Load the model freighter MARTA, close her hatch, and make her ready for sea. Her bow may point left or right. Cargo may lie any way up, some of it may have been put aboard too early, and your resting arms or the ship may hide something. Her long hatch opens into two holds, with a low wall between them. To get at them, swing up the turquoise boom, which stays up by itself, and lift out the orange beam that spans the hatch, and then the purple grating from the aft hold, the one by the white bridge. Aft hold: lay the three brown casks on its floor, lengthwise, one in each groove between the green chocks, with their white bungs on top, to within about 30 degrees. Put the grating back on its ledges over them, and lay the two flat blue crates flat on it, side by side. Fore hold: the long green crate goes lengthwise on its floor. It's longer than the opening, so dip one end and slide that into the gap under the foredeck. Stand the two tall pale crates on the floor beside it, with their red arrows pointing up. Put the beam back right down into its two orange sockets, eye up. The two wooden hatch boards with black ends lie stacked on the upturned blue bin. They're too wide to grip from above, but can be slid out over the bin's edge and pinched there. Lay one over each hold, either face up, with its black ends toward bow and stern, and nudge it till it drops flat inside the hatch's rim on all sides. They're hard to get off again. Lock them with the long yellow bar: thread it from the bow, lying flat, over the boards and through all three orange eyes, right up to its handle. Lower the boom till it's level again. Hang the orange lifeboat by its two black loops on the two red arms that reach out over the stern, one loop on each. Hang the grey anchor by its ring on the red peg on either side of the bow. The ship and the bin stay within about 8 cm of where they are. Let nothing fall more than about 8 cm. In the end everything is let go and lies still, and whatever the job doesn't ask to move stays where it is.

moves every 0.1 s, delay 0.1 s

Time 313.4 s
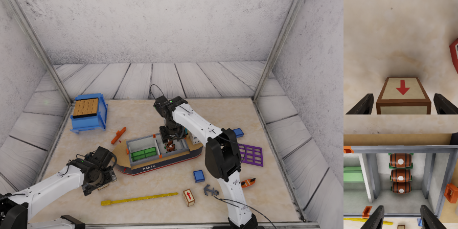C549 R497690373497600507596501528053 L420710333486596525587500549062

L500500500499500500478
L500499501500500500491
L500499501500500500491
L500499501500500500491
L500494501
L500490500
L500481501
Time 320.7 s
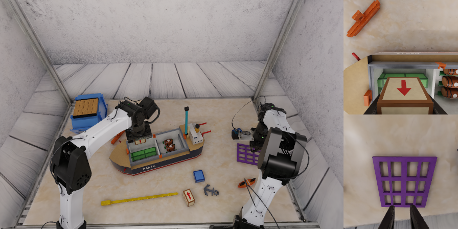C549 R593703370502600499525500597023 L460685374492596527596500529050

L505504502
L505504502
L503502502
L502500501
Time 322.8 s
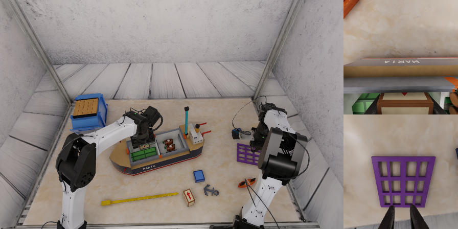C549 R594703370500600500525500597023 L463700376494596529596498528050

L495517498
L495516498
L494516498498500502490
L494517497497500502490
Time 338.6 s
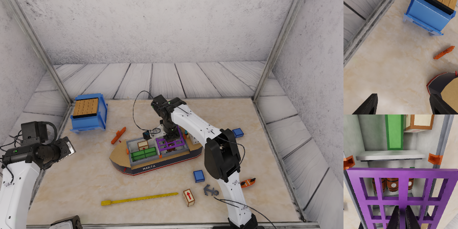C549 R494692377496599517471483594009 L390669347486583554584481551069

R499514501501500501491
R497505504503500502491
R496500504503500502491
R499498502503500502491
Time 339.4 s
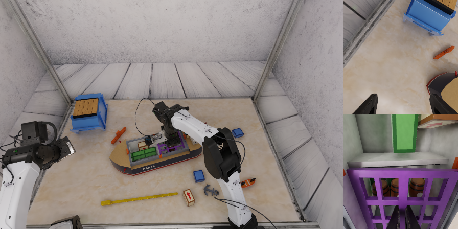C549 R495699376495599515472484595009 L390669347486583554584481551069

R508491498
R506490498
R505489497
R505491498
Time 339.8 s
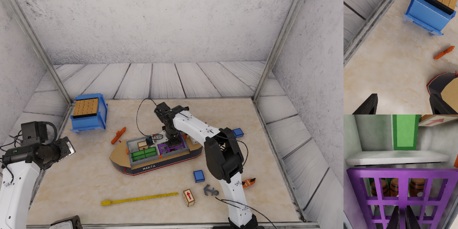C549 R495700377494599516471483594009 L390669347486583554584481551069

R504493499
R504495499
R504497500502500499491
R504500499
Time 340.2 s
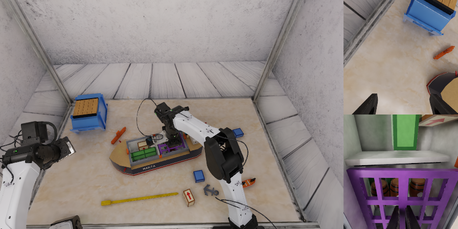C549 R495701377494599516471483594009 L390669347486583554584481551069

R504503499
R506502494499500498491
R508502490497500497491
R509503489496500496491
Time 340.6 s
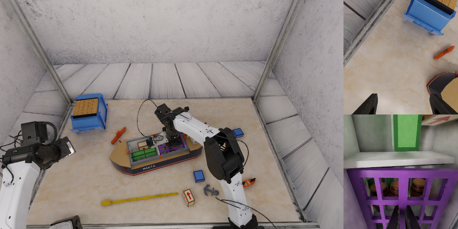C549 R495702377494598517471482594009 L390669347486583554584481551069

R508505491492500495491
R506506492488500494491
R505507494486500494491
R504507496487500494491
R503506498488500495491
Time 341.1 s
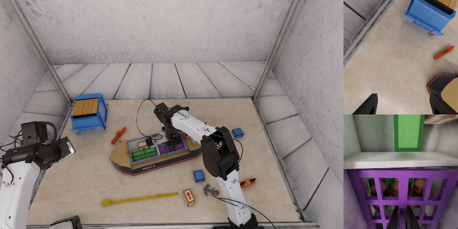C549 R495703377497600508471491595009 L390669347486583554584481551069

R502505498491500496491
R502504497494500498491
R503503496496500499491
R503502496497500499491
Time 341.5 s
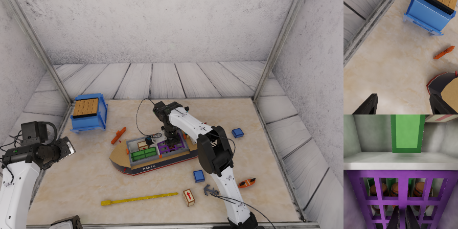C549 R495704377499600503471497596009 L390669347486583554584481551069

R502502496497500499491
R502502497497500499491
R502502497497500499491
R502502498
R502502498
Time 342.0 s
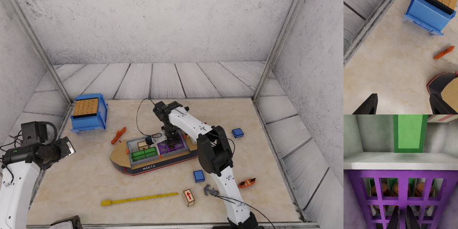C549 R495704377499600501471498596009 L390669347486583554584481551069

R502502498
R502501499
R502501499
R502501499
R502501499
R502501499
R501501499
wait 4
R501501499499500499514
R501501499499500499509
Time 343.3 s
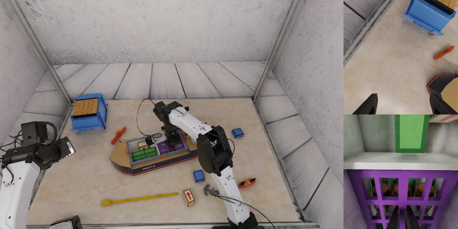C549 R496704377499600501471499596010 L390669347486583554584481551069

R501501500500500499507
R498497503
R498497503
R498497503
R498497503
R498492502
R499487501
R499477501
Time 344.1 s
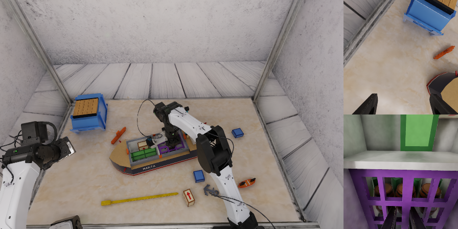C549 R497705376501600499471502596019 L390669347486583554584481551069

R499468501
R498460501502502501500
R497460499501503501500
R495466489502509501500
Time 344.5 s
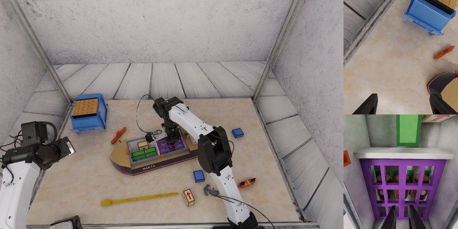C549 R496694378500600503471498596019 L390669347486583554584481551069

R493475478502515500500
R492480465503521500500
R486471459508525502500
R485469472510520504500
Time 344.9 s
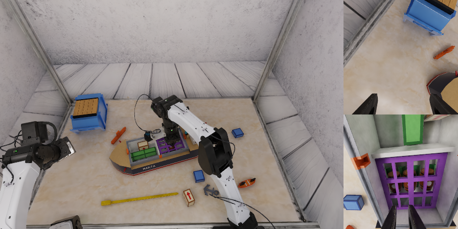C549 R496692368506600500485501599019 L390669347486583554584481551069

R486469476513522507500
R489476475513525507500
R493484481510521506500
R490480479511522508500
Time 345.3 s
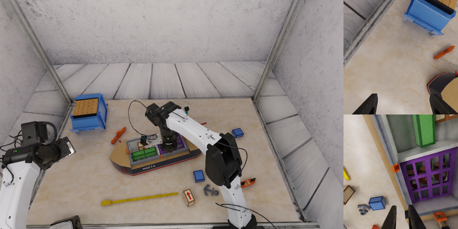C549 R495686358507600506504494600019 L390669347486583554584481551069

R490480475513525510500
R496484465512528511500
R496482462514528513500
R498484465514529514500
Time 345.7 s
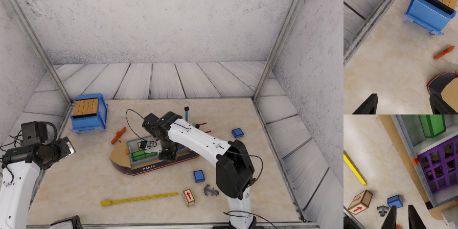C549 R497684345506599512524487596019 L390669347486583554584481551069

R500488468514529515500
R503494470513530516512
R505497471512531517512
R506499473512531519515
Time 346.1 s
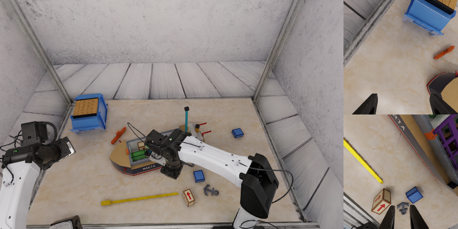C549 R501685332503598520548481586029 L390669347486583554584481551069

R506500475512531520509
R507504476511531521513
R508506478511531521509
R508509481510529522513
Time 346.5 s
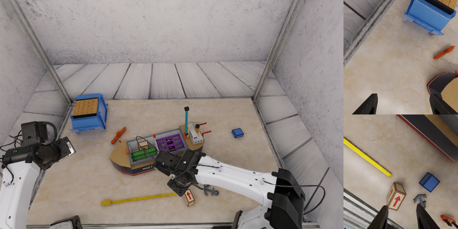C549 R508688320498596527570482569046 L390669347486583554584481551069

R507508485509527521509
R502505492507522519505
R499503496506519517505
R497503498506516516505
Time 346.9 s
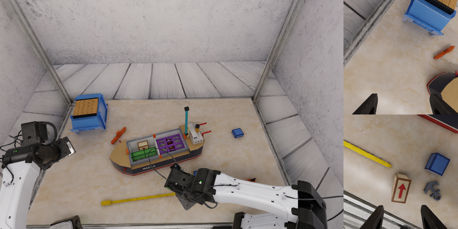C549 R514693314494595532584488552056 L390669347486583554584481551069

R497503497506513514500
R496501498505511513500
R495500500505510512500
R495499501505509512500
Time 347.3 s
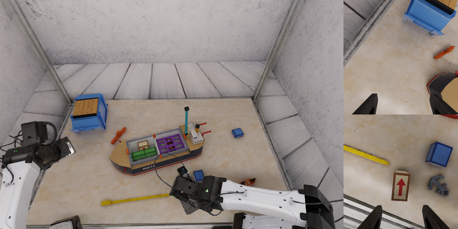C549 R517696312492594534590492543058 L390669347486583554584481551069

R494498501505507511500
R494498501505506510500
R494498501504506510500
R495499502504505509500
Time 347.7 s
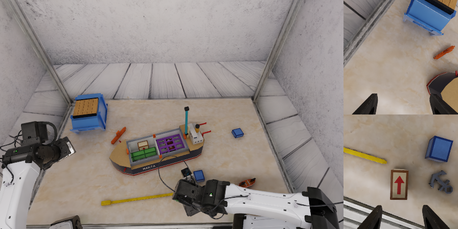C549 R518698311490593535592495539058 L390669347486583554584481551069

R493496503504504508500
R491495504504503508500
R490494504504502507500
R491494504504502507500
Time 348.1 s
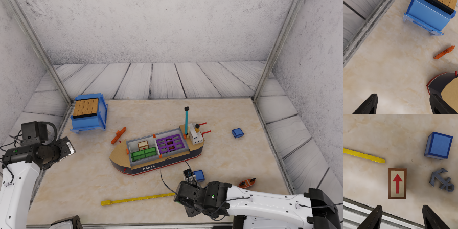C549 R519698310489593536593497537058 L390669347486583554584481551069

R491494504504501506500
R492494504504501506500
R493495504503501505500
R495497503502501504500
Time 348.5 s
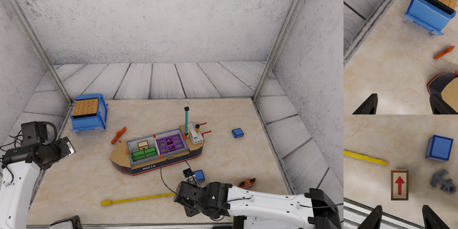C549 R517697311486591538593499536058 L390669347486583554584481551069

R497499501
hold
hold
hold
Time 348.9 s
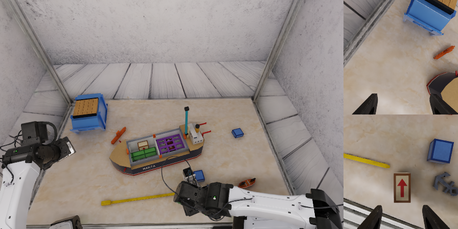C549 R516697311484591539594501535058 L390669347486583554584481551069

hold
R497508503501500501500
R492515506501499503500
R492514506
R493514506501499501500
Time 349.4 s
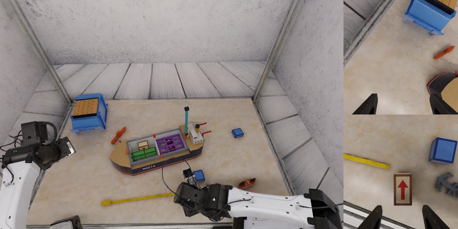C549 R516701312484590539593501536058 L390669347486583554584481551069

R494513506
R497516506
R499512505
R498509505500499500500
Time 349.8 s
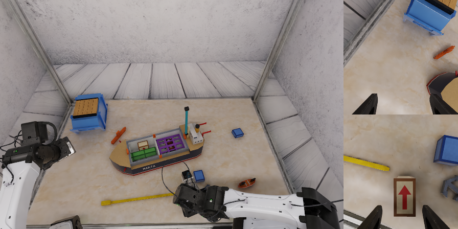C549 R515705313483590540594502535058 L390669347486583554584481551069

R497508504499499499500
R499510503
R500511502
R500509502
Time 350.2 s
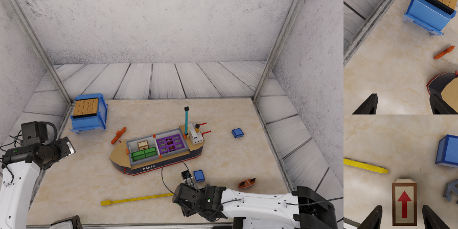C549 R515707314484590540594501535058 L390669347486583554584481551069

R499507502
R499507502
R499506501
R499505500
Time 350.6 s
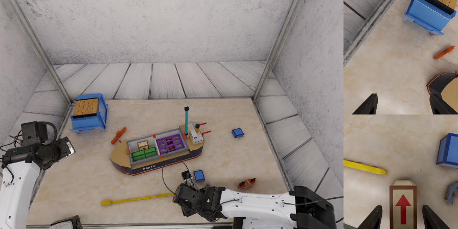C549 R515709314484590541594501535058 L390669347486583554584481551069

R499503499
R500503499
R500503499
R500503499
R500503499
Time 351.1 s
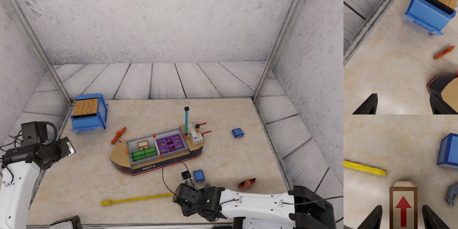C549 R515709314484590540594501535058 L390669347486583554584481551069

R500502499
hold
hold
hold
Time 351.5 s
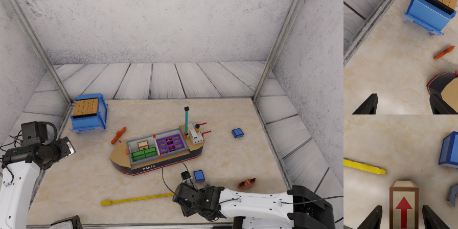C549 R515710314484591539593501536058 L390669347486583554584481551069

R500500500500500500461
R500500500500501500461
R500500500500501500479
R500500500500501500491
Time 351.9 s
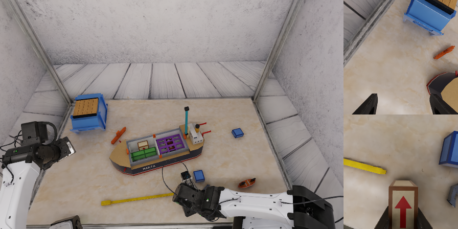C549 R515710314484591539593501536030 L390669347486583554584481551069

R500500500500500500491
R500500500500500499491
R501495500
R501491500
R500482500
R499473501
R497473502
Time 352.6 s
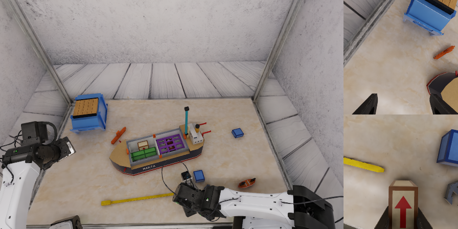C549 R516708314486591538593499536030 L390669347486583554584481551069

R497477502
R499486500
R500490500
R498491501
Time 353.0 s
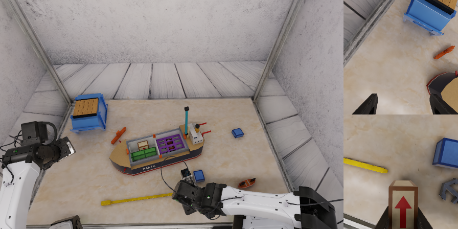C549 R516705314486591538593499536030 L390669347486583554584481551069

R496490502502500503490
R495490502502500503490
R495490502502500503490
R496491502501501503490
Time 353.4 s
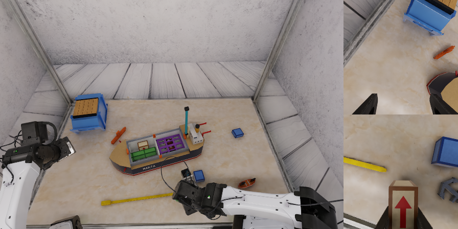C549 R516704314486591538593499536030 L390669347486583554584481551069

R497494502
R499497501
hold
hold
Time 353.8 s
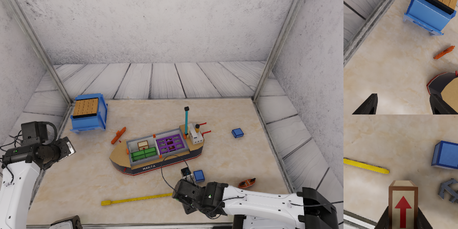C549 R515702314484591539593501536030 L390669347486583554584481551069

hold
hold
hold
R492497503497495505490 L516499498497506495500
R485495504493490510490 L531499497494512490500
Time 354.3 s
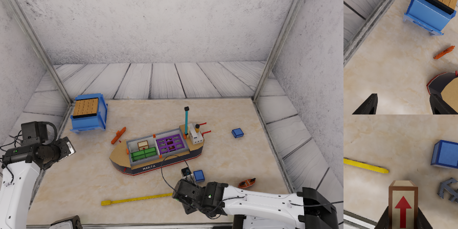C549 R515702314484591538593501536030 L390669346487583553584481551069

R484495503493490510490 L528498497494511491500
R479493503493486513490 L536495497494513489500
R476491503493483515490 L541494495493515487500
R480492503495486513490 L535494496494513489500
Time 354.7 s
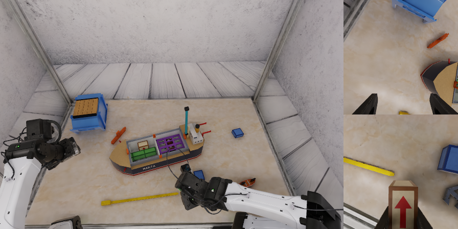C549 R513701317474592530591513540030 L400670346501588548587476542069

R477490503497484515490 L537494495493513487500
R474489503497482517490 L541494493491515486500
R478490504498485515490 L536494494493513488500
R477489504500484516490 L539493494492513487500
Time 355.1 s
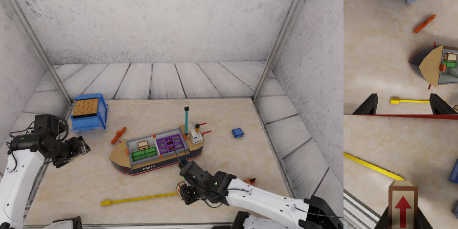C549 R509699319460589524585525547030 L411669345518590539589468533069

R476489502500482518490 L543493491491514486500
R479491502501485515490 L537492494493512488500
R479492502502484516490 L539493493491512486500
R478494501502482517490 L542492492489512485500
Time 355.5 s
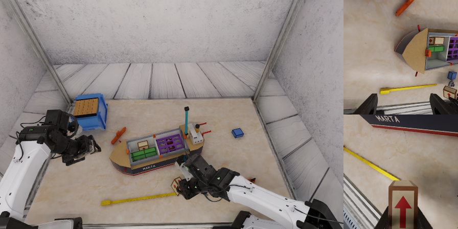C549 R504695321447582519575536556030 L421669344531590529589461525069

R483497501502485514490 L536492493491511487500
R483498500503484515490 L539492492490511486496
R481495499504483516490 L542491490488511485500
R484497500504485514490 L537491492490510488500
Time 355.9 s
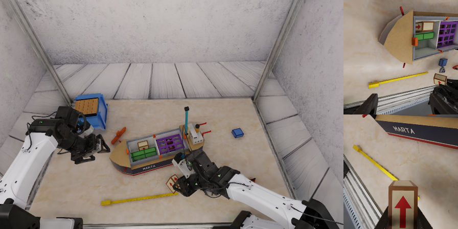C549 R501694323436575515565543563030 L432668343544588515586453519066

R483495500505484515490 L539491492488510487500
R483494500506484516490 L542490490486510486500
R485496499506486514490 L537490491488508487500
R485495498507486514490 L540490491486508487500
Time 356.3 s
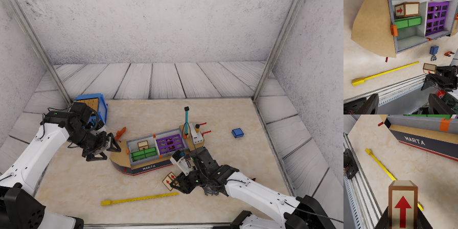C549 R497693326427567511554547570030 L444667343554584501583446514066

R485493499508485515490 L542489490485509486500
R487494499507487513490 L537489492487508488500
R487494499508486514490 L539492491486507488500
R486493498509485515490 L541492491485507489500
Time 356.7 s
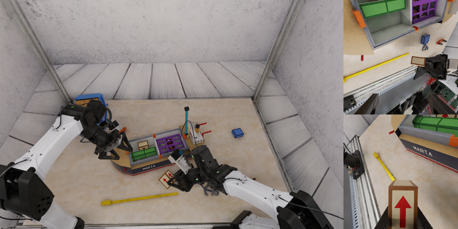C549 R494691327420559509543548577030 L454667342561578487579440514066

R486494499511485516490 L540496492488506490500
R486493499512485517490 L535500492490504492500
R486491499513485517490 L525504490493501494500
R486489500514485517490 L521507491495499496500
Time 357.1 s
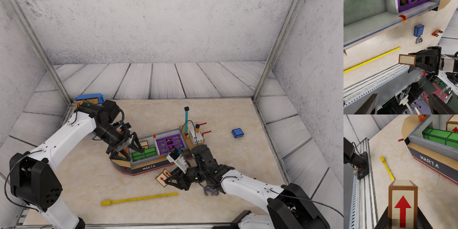C549 R491691329413549505531546583030 L464668341565572477576436514066

R487489499514485516490 L519511491496499497500
R489490498514486515490 L517509492497499497500
R492492495511488512490 L514503494498499496500
R494494494509490510490 L511500494499500496500
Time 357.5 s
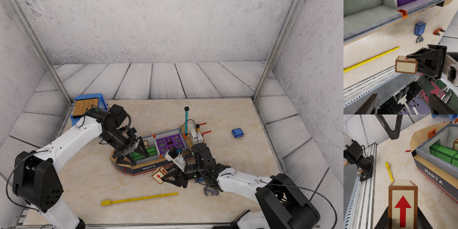C549 R487689331408539502519540590030 L469673339565572475576437516066

R496495494508491508490 L510499493499500497500
R497498494507491507490 L510499491499500497500
R498499493506492507490 L510499491499501497500
R498499493505492507490 L509498491499500497500
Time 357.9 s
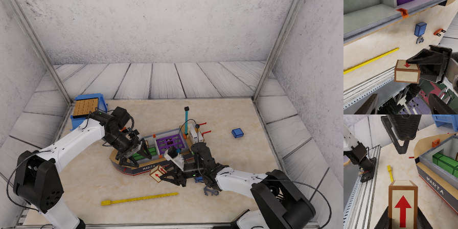C549 R486687331406534500513536593030 L471675338565572474576437517066

R499499493505493506490 L507496493499500497500
R500500493504493505490 L506496493499500497500
R500501493504493505490 L506495493499501497500
R500502492503494504490 L505494493499501497500
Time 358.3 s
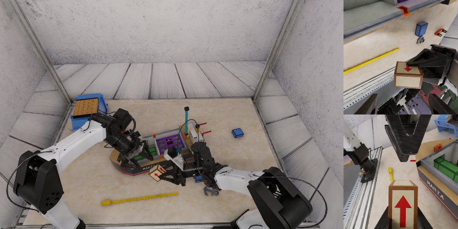C549 R485686332405531499510533594030 L472677338565572474576437517066

R501502492503495504490 L504494493499501497500
R501501492502495503490 L503494493499500497500
R502502491502495503490 L503493493499500497500
R501502493501496502490 L503493493499501497500
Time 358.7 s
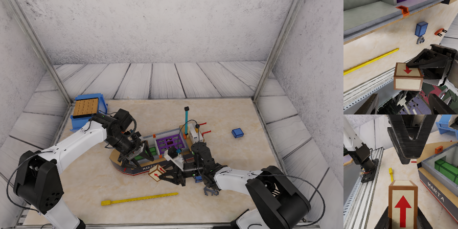C549 R485686331404529498507532595030 L472677337565572474576437517066

R501502495501497501490 L503492493499501497500
R500501498 L503493494
L502495496
L501498498
